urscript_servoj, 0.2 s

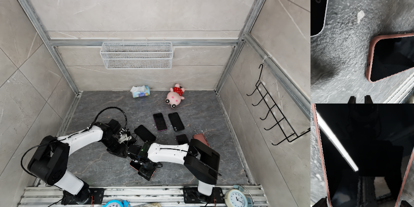R joints 67 102 64 -54 0 7, 118 -34 29, -3 -3 -100, 86 -51 -1, 72. L joints -27 92 53 -52 30 2, 190 118 50, -25 -44 -86, -40 -77 50, 11. Camera -117 -57 888, 64 -1 -77, -1 -100 0
servoj([1.1653, 1.7852, 1.1100, -0.9422, -0.0054, 0.1188]) # right
rq_move(54) # right
servoj([-0.4626, 1.6057, 0.9206, -0.9085, 0.5272, 0.0313]) # left
rq_move(223) # left

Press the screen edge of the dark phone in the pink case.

servoj([1.1668, 1.7848, 1.1177, -0.9565, -0.0043, 0.1175]) # right
rq_move(224) # left
